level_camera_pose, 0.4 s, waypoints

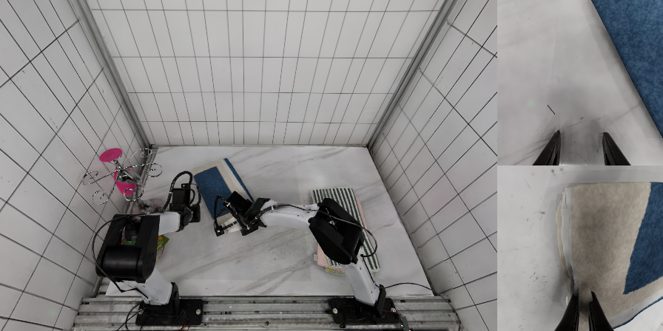R -27 854 436, -21 90 39, -40 -44 80, 9. L -236 862 479, -4 82 57, 100 -1 7, 38. Camera 879, 0 76 65, 100 0 0
R493714359479590539460456580009 L441715370496582557600499507038

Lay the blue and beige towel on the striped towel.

R494706364482591537458459581000 L441716369496583556600500508037
